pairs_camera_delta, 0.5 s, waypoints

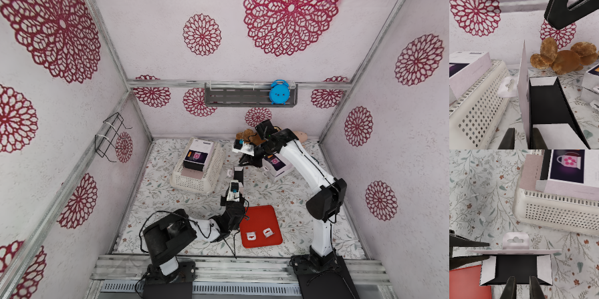R 79 59 837, -66 46 60, 7 -75 65, 11. L 36 170 859, 3 -69 72, 100 7 3, 16. Camera 937, 0 -65 -76

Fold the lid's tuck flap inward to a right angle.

R: position x=+0 y=+0 z=+0 rotation rx=+0.0 ry=+0.0 rz=+0.1 grip=+1 | L: position x=+2 y=-9 z=-7 rotation rx=+1.3 ry=+1.7 rz=-1.5 grip=+1
